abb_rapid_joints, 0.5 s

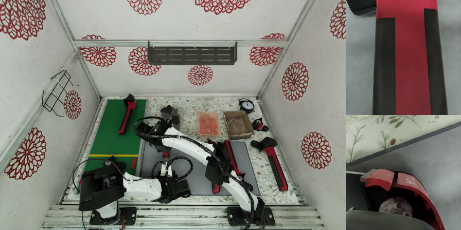R joints 60 136 132 -80 22 80, 305 85 121, 42 -10 -90, -36 -93 -7, 56. L joints -76 95 39 -20 -50 -72, 192 71 40, 79 3 -62, 3 -100 -1, 36. Camera -133 32 892, 63 1 -77, 0 -100 -1
T_ROB_R: MoveAbsJ [59.7,136.4,132.3,-79.7,22.4,79.9], vmax, fine, tool0;
T_ROB_R: g_MoveTo 56.3;
T_ROB_L: MoveAbsJ [-75.6,95.0,38.8,-20.1,-50.1,-71.5], vmax, fine, tool0;
T_ROB_L: g_MoveTo 35.6;

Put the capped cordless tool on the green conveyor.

T_ROB_R: MoveAbsJ [58.6,136.9,132.5,-78.7,21.2,78.9], vmax, fine, tool0;
T_ROB_R: g_MoveTo 15.4;
T_ROB_L: MoveAbsJ [-75.5,97.2,38.0,-17.0,-49.9,-71.6], vmax, fine, tool0;
T_ROB_L: g_MoveTo 0.0;
